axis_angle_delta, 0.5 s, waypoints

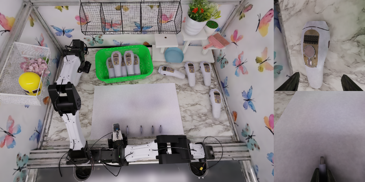R 126 142 21, 79 22 -58, 17 -98 -14, 9. L 522 371 105, 32 29 -90, -16 -92 -35, 69. Camera -39 40 894, 44 -3 -90, -3 -100 2

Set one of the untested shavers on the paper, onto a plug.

right position: 0.0 0.0 0.0; gripper: 0.0
left position: -0.2 4.2 -6.0; rotation: 0.95 0.28 -0.14 3.3; gripper: 7.0
